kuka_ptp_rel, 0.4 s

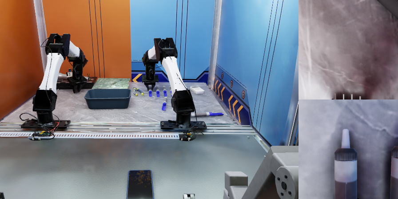R joints 18 140 115 -44 6 15, 535 -155 18, 37 0 -93, 2 -100 0, 18. L joints -3 134 105 -53 -11 -47, 485 313 18, 17 20 -97, 70 -71 -2, 24. Camera -976 -165 491, 94 1 -34, 1 -100 0

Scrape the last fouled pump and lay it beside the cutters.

R: GRIP(0.0)
L: PTP_REL {A1 0.00, A2 -0.27, A3 -0.64, A4 0.62, A5 0.01, A6 0.02}
L: GRIP(0.0)
